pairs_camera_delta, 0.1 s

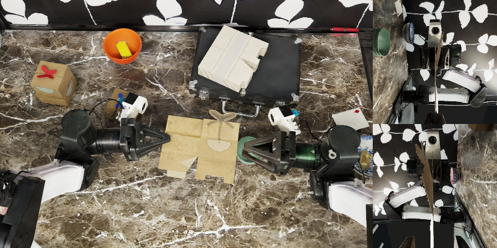R 136 56 803, -99 -11 8, 3 44 90, 36. L -49 34 818, 100 -3 0, -2 -43 -90, 2. Camera 939, -2 -40 -92

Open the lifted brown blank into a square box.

R: position x=-15 y=-2 z=+2 rotation rx=+0.3 ry=+0.3 rz=+0.7 grip=-1 | L: grip=-1
